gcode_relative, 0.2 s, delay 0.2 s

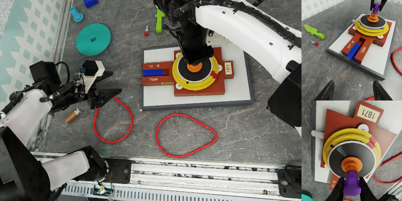R 313 17 135, 0 2 -100, -93 -36 -1, 24. L 254 259 110, 47 -74 -47, -85 -53 -2, 58. Camera -1 3 712, 31 21 -93, 7 -98 -20

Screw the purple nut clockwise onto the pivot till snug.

T1 G91 G1 X0.0 Y0.0 Z0.0 A0.0 B0.0 C0.0 S37.2
T2 G91 G1 X0.0 Y0.0 Z0.0 A0.0 B0.0 C0.0 S58.6
